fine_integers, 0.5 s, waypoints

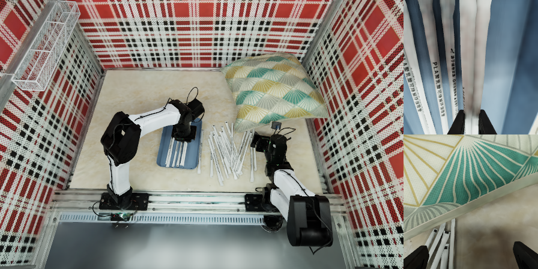R 285 -310 74, 88 -4 -48, -10 -99 -9, 87. L 268 53 50, 0 -2 -100, -11 -99 1, 13. Camera -186 -32 944, 48 1 -88, 1 -100 -1
28533,-30970,7379,-26662,2061,-15916,8700,26823,5324,5009,31220,-1655,89,1334

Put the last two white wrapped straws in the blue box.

28538,-30967,7387,-26657,2062,-15919,8700,26611,5449,2043,31448,-1668,-160,1104
